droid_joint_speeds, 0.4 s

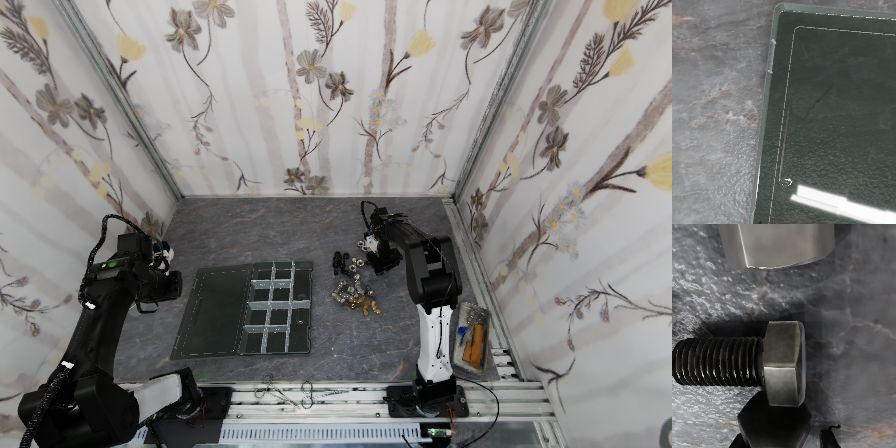R joints 11 122 88 -57 0 -13, 386 -229 16, -1 -1 -100, 41 -91 0, 30. L joints 16 67 59 -63 3 5, 239 365 162, 32 5 -95, 16 -99 0, 20. Camera -130 -74 887, 64 0 -77, -1 -100 0

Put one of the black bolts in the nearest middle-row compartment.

[0.00, 0.01, 0.02, -0.01, 0.00, 0.00, 0.67, 0.00, 0.00, 0.00, 0.00, 0.00, 0.00, 0.79]
